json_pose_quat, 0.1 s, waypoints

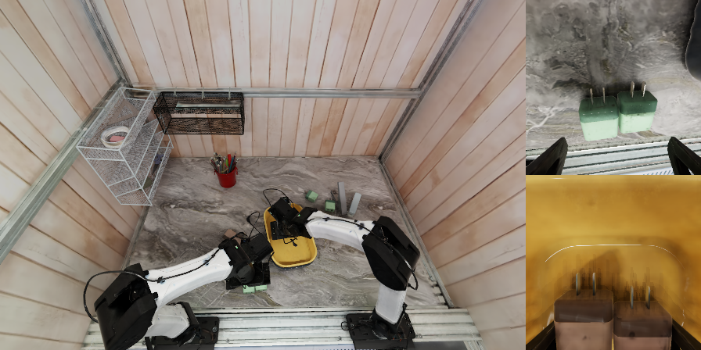R 323 -31 46, 40 6 -91, 16 -99 0, 83. L 130 101 62, 0 -17 -99, 6 -98 17, 92. Camera -83 71 880, 63 -2 -77, -2 -100 0
{"right": {"position": [0.323, -0.031, 0.046], "rotation": [0.016, -0.975, -0.076, -0.208], "gripper": 0.083}, "left": {"position": [0.130, 0.101, 0.062], "rotation": [0.084, 0.996, 0.030, -0.001], "gripper": 0.092}}

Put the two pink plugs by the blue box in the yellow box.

{"right": {"position": [0.323, -0.032, 0.044], "gripper": 0.043}, "left": {"position": [0.130, 0.100, 0.062], "rotation": [0.083, 0.996, 0.031, -0.003], "gripper": 0.093}}
